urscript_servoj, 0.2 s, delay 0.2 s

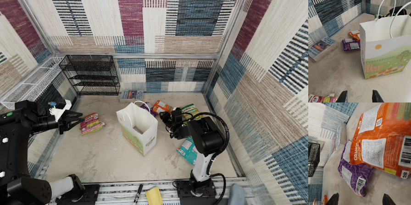R joints 15 105 38 42 -12 62, 435 -161 73, 81 41 -42, -17 -52 -84, 52. L joints 27 69 77 -81 66 76, 251 258 323, 51 -76 -40, -84 -54 -5, 29. Camera -109 -69 807, 68 -3 -73, -4 -100 1
servoj([0.2542, 1.8246, 0.6711, 0.7313, -0.2069, 1.0791]) # right
rq_move(112) # right
servoj([0.4677, 1.1976, 1.3389, -1.4166, 1.1524, 1.3211]) # left
rq_move(174) # left

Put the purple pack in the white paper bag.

servoj([0.3055, 1.9162, 0.7303, 0.8302, -0.1749, 1.4373]) # right
servoj([0.4746, 1.2011, 1.3169, -1.4672, 1.1942, 1.3408]) # left
rq_move(171) # left
